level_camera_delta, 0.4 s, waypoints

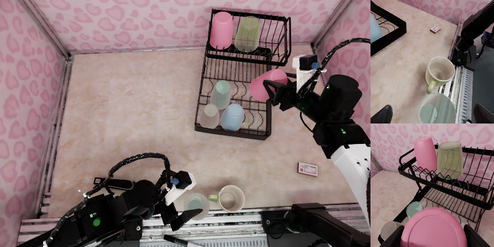R 265 576 373, -47 34 81, 88 15 45, 68. L 12 656 57, 83 51 21, 37 -24 -90, 90. Camera 860, -1 93 38, 100 1 0

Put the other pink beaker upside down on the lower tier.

R502582517485480471459 L474541467514521538501
